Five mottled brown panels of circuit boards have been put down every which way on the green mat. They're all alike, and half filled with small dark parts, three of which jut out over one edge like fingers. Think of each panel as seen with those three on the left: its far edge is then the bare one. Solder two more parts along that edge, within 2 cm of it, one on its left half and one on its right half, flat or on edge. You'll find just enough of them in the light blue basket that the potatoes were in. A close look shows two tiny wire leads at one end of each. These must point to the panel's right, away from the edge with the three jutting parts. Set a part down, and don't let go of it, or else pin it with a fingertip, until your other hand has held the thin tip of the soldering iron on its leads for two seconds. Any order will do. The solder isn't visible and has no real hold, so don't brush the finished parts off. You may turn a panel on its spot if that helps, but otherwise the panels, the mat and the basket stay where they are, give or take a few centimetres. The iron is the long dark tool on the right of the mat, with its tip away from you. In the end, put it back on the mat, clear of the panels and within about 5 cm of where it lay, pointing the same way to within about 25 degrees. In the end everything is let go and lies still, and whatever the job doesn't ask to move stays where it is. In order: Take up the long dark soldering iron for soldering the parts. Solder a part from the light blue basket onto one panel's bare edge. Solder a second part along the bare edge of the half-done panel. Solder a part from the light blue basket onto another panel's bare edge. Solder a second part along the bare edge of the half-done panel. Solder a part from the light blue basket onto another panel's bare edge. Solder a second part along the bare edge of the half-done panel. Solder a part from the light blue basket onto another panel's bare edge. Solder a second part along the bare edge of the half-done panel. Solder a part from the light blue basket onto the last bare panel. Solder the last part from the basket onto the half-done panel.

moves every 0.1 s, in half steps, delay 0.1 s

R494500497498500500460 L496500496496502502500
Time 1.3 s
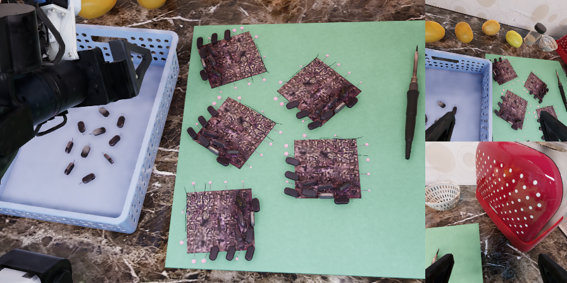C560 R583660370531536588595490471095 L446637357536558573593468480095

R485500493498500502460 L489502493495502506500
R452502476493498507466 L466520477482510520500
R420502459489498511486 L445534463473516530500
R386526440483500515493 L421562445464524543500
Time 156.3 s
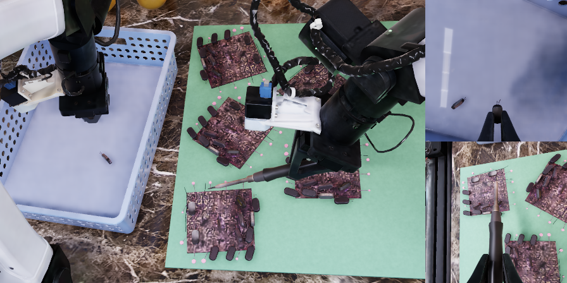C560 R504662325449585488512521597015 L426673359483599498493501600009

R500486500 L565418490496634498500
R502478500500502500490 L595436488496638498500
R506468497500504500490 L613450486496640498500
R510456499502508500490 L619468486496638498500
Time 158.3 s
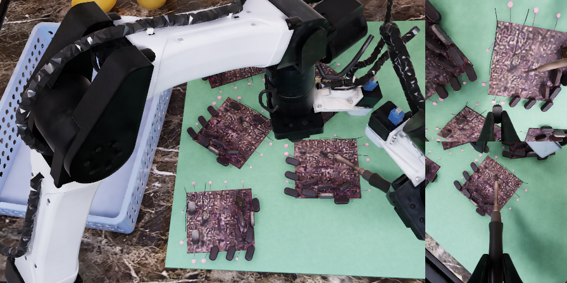C560 R536666316472588538582502557015 L506677347503600502505502400009

R488500523512506505490 L531516507503518488500
R490492521512504505490 L524512504501512490500
R492490519512504503490 L520512500499510492500
R493488517510504503490 L518510498497508494500
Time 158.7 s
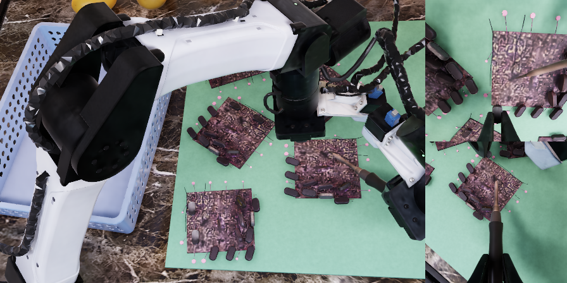C560 R535669317472588539583501556015 L508678349506600503498503400009

R495488514510504503490 L518510496497506494500
R495490512508504501490 L518510496497506494500
R497490512508502501490 L518508498497506494500
R497490510508502501490 L516508499497504494500
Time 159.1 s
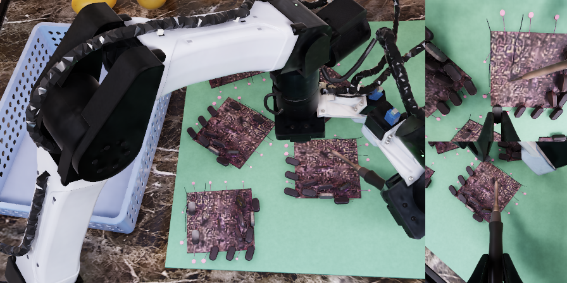C560 R535668318472587541584501555015 L509679348506600503496503400009

R499492508506502501490 L512504499
R499494506 L510498501
R498496502 L506496501
L502496502
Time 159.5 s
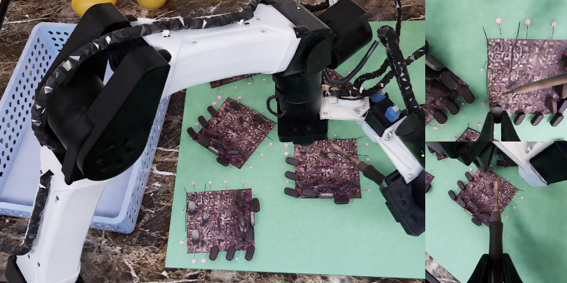C560 R534667319472585544584500554015 L510680348508600501495502400009

L502496502
L500496502
L500496502
L500496502
L500496502
L502496502
L502496502
L500496502
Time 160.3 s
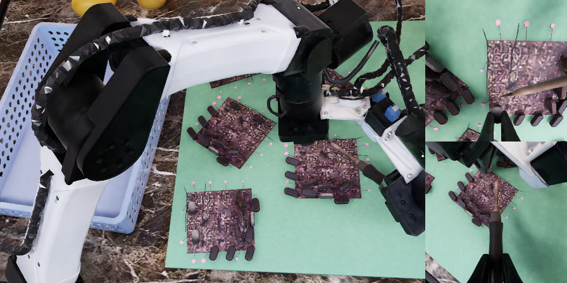C560 R534667319472585544584500554015 L510680348508600501495502400009

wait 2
L500502500
L500504500
R500502500 L502510500
R498504500 L502518500
R496506502 L500522500
R496508502 L498528498
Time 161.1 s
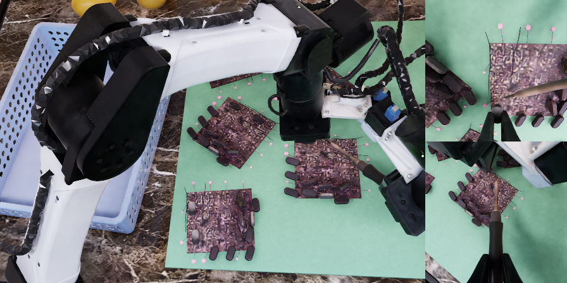C560 R534667319472585544584500554015 L511680349509600502495503400009

R496510502 L494530495
R496510502 L491530493
R498510502 L487530491499502506500
R498508502 L487528489499502506500
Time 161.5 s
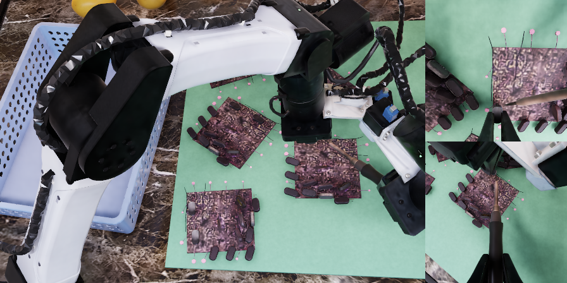C560 R534668319472585544584500554015 L512681349510599503495504400009

R498508500 L487526489497502506500
R500508500 L487524491497500506500
R500508500 L490520495
R500506500 L489520493
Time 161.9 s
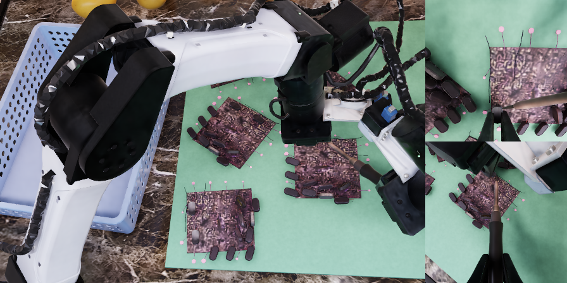C560 R533668319472585544584500554015 L512682349510599503494503400009

L489520493
L490518495
L490518495
L492512495
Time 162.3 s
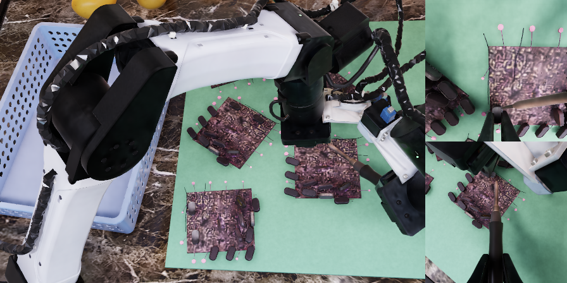C560 R533669319472585544584500554015 L511683348509600502494503400009

L494506497
L496504498
L496504498
L496504498
L496504498
L496502498
L496504498
L496504498
L496502498
L496502498
L496502498
R500504500
R500506500 L498502500
R498512502
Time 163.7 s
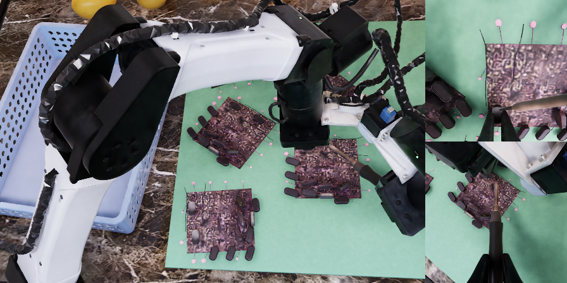C560 R533669319472585544584500554015 L511684348509600502494502400009

R494514505
R493510507
R493506507
R493498507
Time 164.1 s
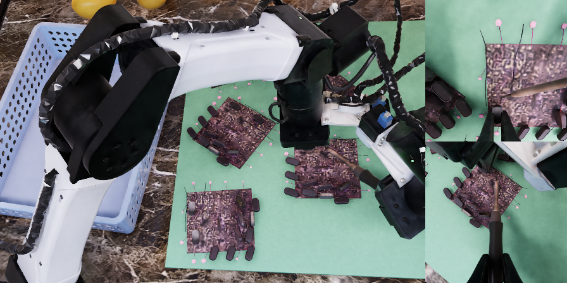C560 R533672319473586543584500554015 L511684348509600502494502400009

R494498505
R496498502
hold
hold
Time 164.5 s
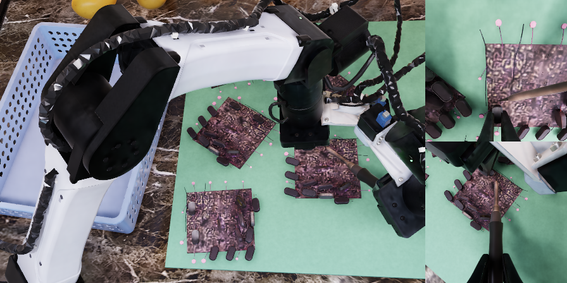C560 R533672320472586543584500554015 L511684348509600502494502400009

hold
L500500500
L498500498
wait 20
R502494498 L502494500500500500509
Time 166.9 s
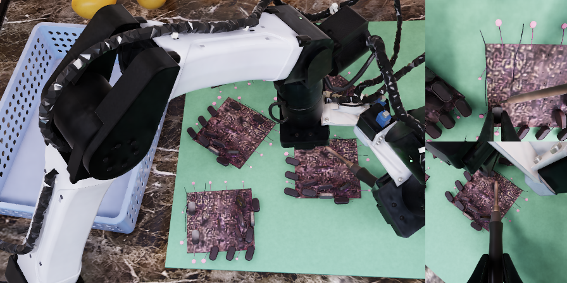C560 R533672320472585544584500554015 L511684348509600502494502400009

R505490494 L506486503502500498509
R513478483 L508478505502500496512
R520468472500500500490 L513468507503500494507
R523468466 L515454511505500492507
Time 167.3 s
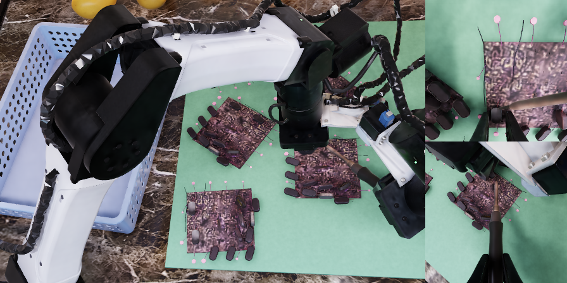C560 R533670319471584545584500554015 L511684348507600502494502400021

R527470466 L519442514509500487500
R522478474 L519426516511500485500
R517482483 L522412518512498481500
R511486491 L498386518515480483500
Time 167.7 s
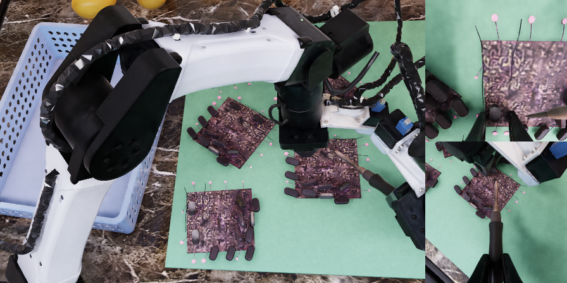C560 R536666314470584545584500555015 L510684347507600502494502400026

R506488495 L473364516513462485500
R504486500 L420362509509428489500
R500484502 L374374505504402496500
R500484502 L338410502500382500496
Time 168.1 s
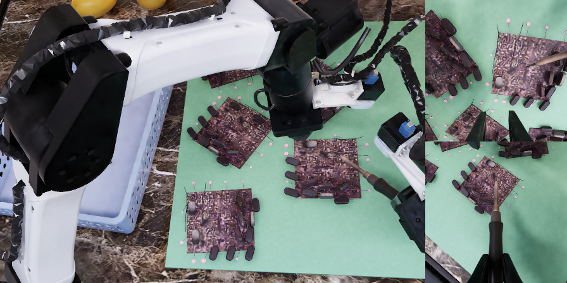C560 R537667313472585544584500554015 L504670348511599508513506401026

R498484502 L330438503498372502500
R498486502 L327462499498370500500
R500494500 L331468499498368500500
L333468500500370498500
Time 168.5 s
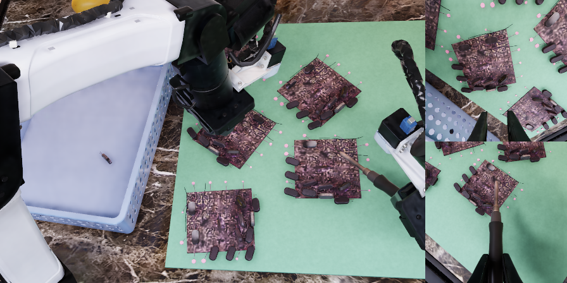C560 R537665314471585544584500554015 L475664347500600508568505426023

L336466502502370496500
L339468500502372496500
L343472495502372496500
L375492495502374496500
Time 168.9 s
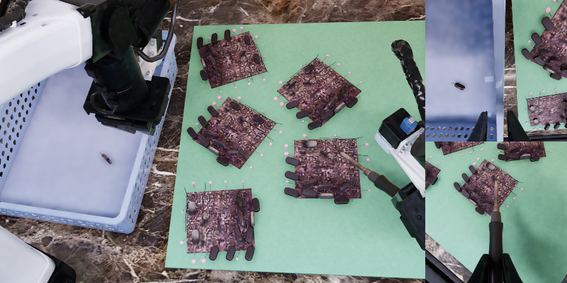C560 R537665313472585544584500554015 L446663347496600503599505485023

L405510494499376494500
L452542498501384494500
L483564508505390492500
L501568514507414493500
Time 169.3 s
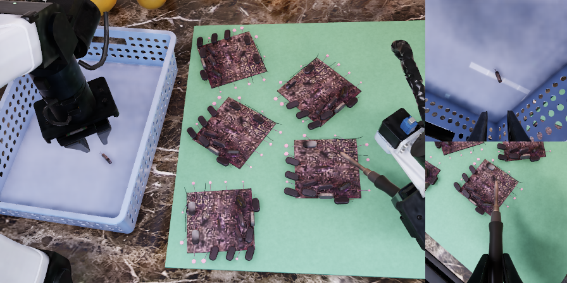C560 R537665313472585544584500554015 L430669343495600495590507544023

L506562524511436493500
L507532534516460495500
L505510536518476494500
L505494532516486495500
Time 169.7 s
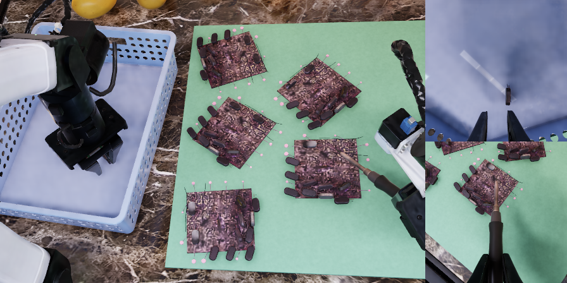C560 R537665313472585544584500554015 L430681341497600493574507567023

L504488524512490495500
L502486518508492495500
L501486514506494497500
L501486514506494497500
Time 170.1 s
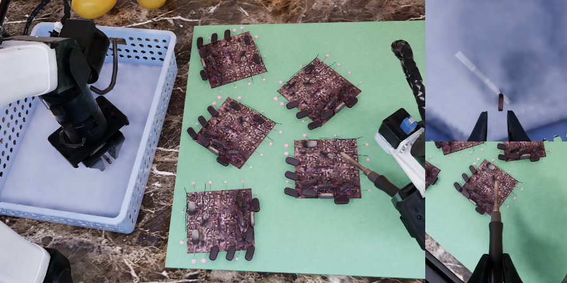C560 R537665313472585544584500554015 L431681343498600496571505570023

L501486514506494497500
L501486514506496497500
L501486512506498497500
L501486512506498497500
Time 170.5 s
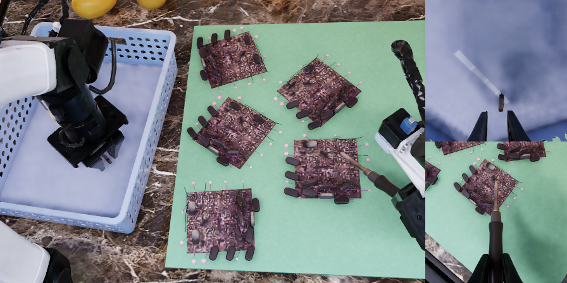C560 R537665313472585544584500554015 L431681343498600496570504571023

L501488510
L501490506
L500496502
hold
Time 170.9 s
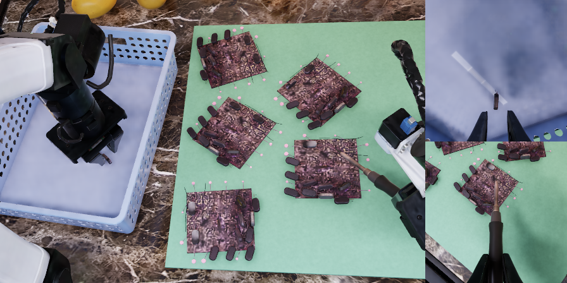C560 R537665313472585544584500554015 L431680345499600499569501572023

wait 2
L500506496
L500512496
L498522496
L498532496
L497534494
L499532492
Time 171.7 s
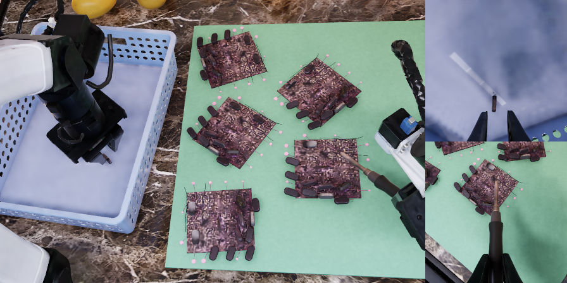C560 R537665313472585544584500554015 L431681346500600500569500572023

L499524492
L499520492
L499518490
L499520488
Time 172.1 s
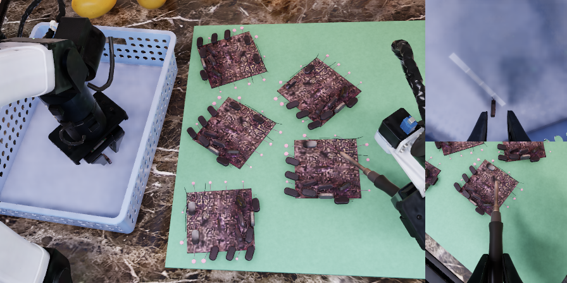C560 R537664313472585544584500554015 L431682346500600501569500572023

L499518488
L499516488
L499508494
hold
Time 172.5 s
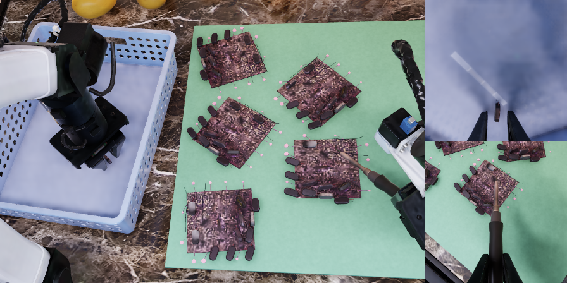C560 R537664313472585544584500554015 L431684345499600498569501572023

hold
hold
hold
L500500498500502500483
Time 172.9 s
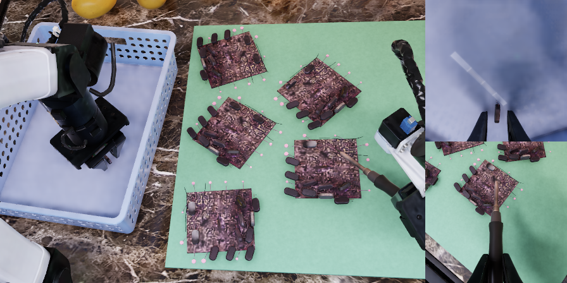C560 R537664313472585544584500554015 L431684345499600499569501572023

L500500498500502500483
L500500500500502500493
hold
hold
